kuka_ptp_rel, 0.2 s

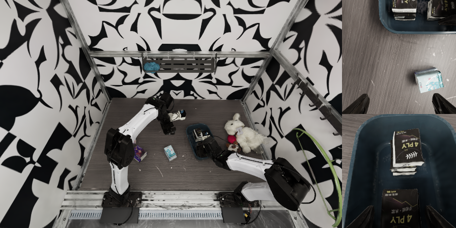R joints 38 77 28 0 16 19, 284 -146 65, 67 16 -73, 22 -97 -1, 66. L joints -30 111 104 -68 15 43, 349 54 181, 9 -35 -93, -96 -26 1, 80. Camera -124 64 897, 62 -1 -78, 0 -100 1

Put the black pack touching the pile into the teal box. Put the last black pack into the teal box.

R: PTP_REL {A1 0.00, A2 -0.13, A3 -0.22, A4 0.42, A5 -0.06, A6 0.09}
R: GRIP(66.6)
L: PTP_REL {A1 -0.09, A2 -0.02, A3 -0.01, A4 -0.03, A5 -0.02, A6 -0.08}
L: GRIP(81.8)
